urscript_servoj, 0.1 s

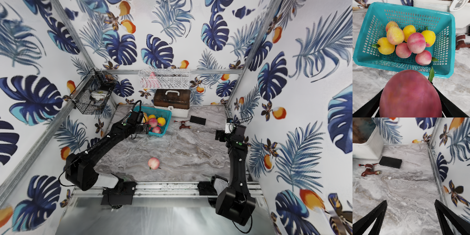R joints -21 57 48 -33 -13 -11, 299 -379 206, 75 -5 -66, -7 -100 -1, 93. L joints -25 82 69 -43 -11 -18, 346 178 186, 56 -6 -83, -8 -100 2, 71. Camera -126 -63 895, 63 1 -78, 0 -100 0
servoj([-0.3689, 0.9968, 0.8405, -0.5727, -0.2299, -0.1924]) # right
rq_move(1) # right
servoj([-0.4382, 1.4283, 1.1991, -0.7574, -0.1898, -0.3090]) # left
rq_move(60) # left

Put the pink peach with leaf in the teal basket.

rq_move(0) # right
servoj([-0.2252, 1.7769, 1.7811, -1.3278, 0.0178, 0.0449]) # left
rq_move(171) # left
